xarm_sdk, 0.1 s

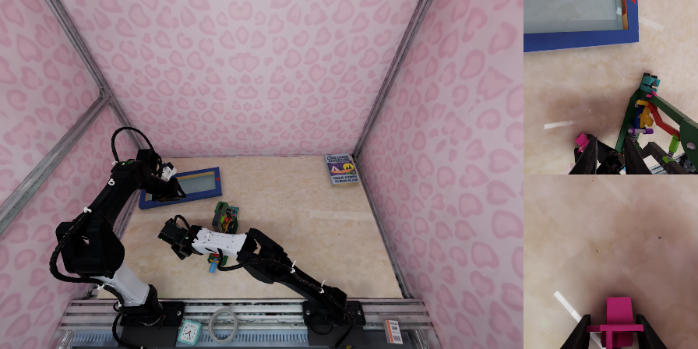R 242 242 21, 35 37 -86, 73 -68 1, 42. L 368 251 177, 22 -38 -90, 7 -91 40, 26. Camera -114 -80 884, 64 1 -77, 0 -100 -2
right.set_servo_cartesian([242.2, 242.2, 20.8, 179.4, -30.5, 47.2])
right.set_gripper_position(374)
left.set_servo_cartesian([368.1, 250.9, 177.0, 156.0, -10.1, 9.0])
left.set_gripper_position(230)

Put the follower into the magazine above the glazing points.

right.set_servo_cartesian([241.7, 243.6, 22.3, 179.9, -30.1, 47.0])
right.set_gripper_position(0)
left.set_servo_cartesian([368.1, 250.9, 176.9, 156.0, -10.1, 9.0])
left.set_gripper_position(220)
